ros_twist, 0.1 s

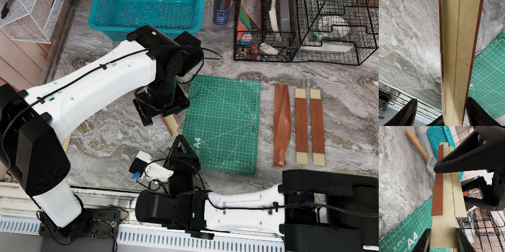R 188 51 109, 97 10 -22, 24 -39 89, 29. L 257 91 121, -7 11 -99, 47 -87 -12, 64. Camera -1 -3 721, 36 4 -93, 2 -100 -4

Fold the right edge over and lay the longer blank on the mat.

right_twist: {linear: {x: -0.002, y: 0.001, z: -0.003}, angular: {x: 0.06, y: 0.03, z: 0.05}}
right_gripper: {position: 0.000}
left_twist: {linear: {x: -0.033, y: 0.066, z: 0.004}, angular: {x: -0.05, y: 0.04, z: -0.07}}
left_gripper: {position: 0.064}
